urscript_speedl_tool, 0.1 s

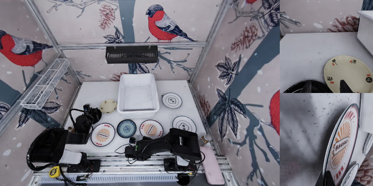R 48 834 268, 24 71 66, 21 -70 68, 5. L -359 754 471, 1 19 98, 100 0 -1, 38. Camera 877, -1 77 64, 100 2 0

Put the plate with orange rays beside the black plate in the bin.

speedl(in_tool([-0.012, 0.036, -0.134, -0.02, 0.08, -0.10]), a=5) # right
rq_move(255) # right
speedl(in_tool([-0.008, 0.036, -0.049, 0.18, -0.20, 0.30]), a=5) # left
rq_move(150) # left
